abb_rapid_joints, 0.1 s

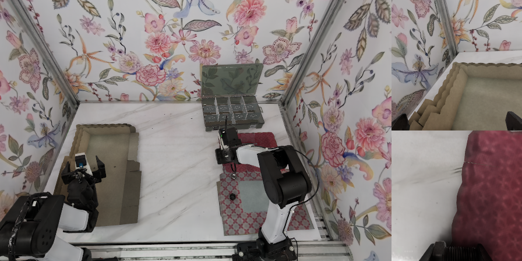R joints 13 106 54 -9 3 4, 403 -227 19, 48 5 -88, 12 -99 1, 40. L joints -5 93 10 77 -22 10, 356 341 139, 95 31 -8, 29 -94 -20, 95. Camera -108 -28 900, 60 -8 -79, -11 -99 2
T_ROB_R: MoveAbsJ [12.6,106.2,54.5,-8.9,3.2,3.9], vmax, fine, tool0;
T_ROB_R: g_MoveTo 39.6;
T_ROB_L: MoveAbsJ [-4.8,93.0,10.1,77.4,-22.5,9.9], vmax, fine, tool0;
T_ROB_L: g_MoveTo 94.6;

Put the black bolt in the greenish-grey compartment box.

T_ROB_R: MoveAbsJ [12.7,102.6,55.6,-13.8,3.3,4.0], vmax, fine, tool0;
T_ROB_R: g_MoveTo 34.1;
